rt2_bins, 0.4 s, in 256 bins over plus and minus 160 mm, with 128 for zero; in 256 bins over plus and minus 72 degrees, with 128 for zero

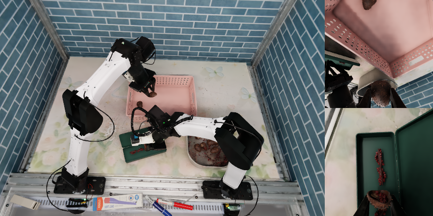R 168 38 46, -13 50 -85, 96 29 2, 29. L 350 32 204, -2 -34 -94, 81 -56 18, 27. Camera -143 -18 877, 53 -1 -85, 3 -100 2

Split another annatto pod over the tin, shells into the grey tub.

0 128 131 130 127 127 130 194 128 128 128 128 128 128 193
